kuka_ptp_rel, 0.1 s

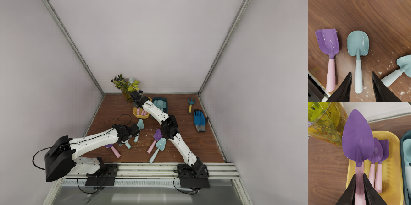R joints 43 148 146 -52 16 41, 495 96 126, 59 20 -78, 1 -97 -25, 19. L joints -50 84 51 -60 -28 -98, 202 193 78, 32 35 -88, 73 -68 0, 45. Camera -49 -60 800, 64 2 -77, 1 -100 -2

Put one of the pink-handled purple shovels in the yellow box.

R: PTP_REL {A1 0.05, A2 0.01, A3 -2.73, A4 2.79, A5 0.22, A6 0.13}
R: GRIP(0.0)
L: PTP_REL {A1 0.14, A2 0.07, A3 0.01, A4 0.15, A5 -0.01, A6 0.16}
L: GRIP(45.6)
